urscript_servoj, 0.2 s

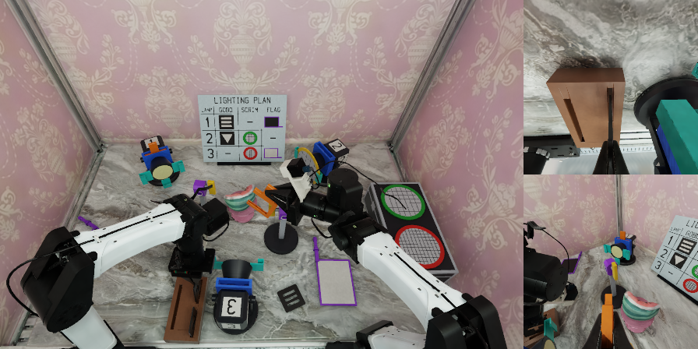R joints 21 70 46 11 -40 -3, 313 -72 272, 47 86 -21, 86 -49 -10, 8. L joints -42 97 70 -74 8 -38, 170 116 92, -22 2 -97, -6 -100 0, 3. Camera -127 -39 879, 63 -1 -77, -1 -100 1
servoj([0.3609, 1.2224, 0.7946, 0.1901, -0.6955, -0.0543]) # right
rq_move(234) # right
servoj([-0.7354, 1.6904, 1.2282, -1.2833, 0.1381, -0.6666]) # left
rq_move(248) # left

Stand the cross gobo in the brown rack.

rq_move(255) # right
servoj([-0.7349, 1.6980, 1.2057, -1.2551, 0.1389, -0.6695]) # left
rq_move(255) # left
